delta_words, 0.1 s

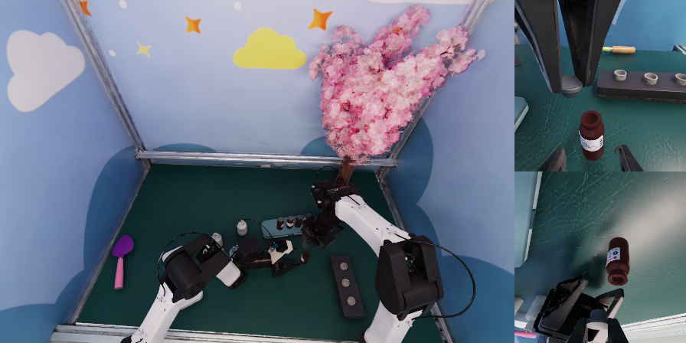R 165 750 364, -32 94 -11, 63 13 -77, 17. L 133 810 345, 98 15 15, 15 -1 -99, 45. Camera 860, 0 73 68, 100 0 0

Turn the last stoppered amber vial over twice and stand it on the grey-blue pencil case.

R right 4 down 13 near 13 tipnear 4 ccw 1 tipright 2 close 17 L open 1
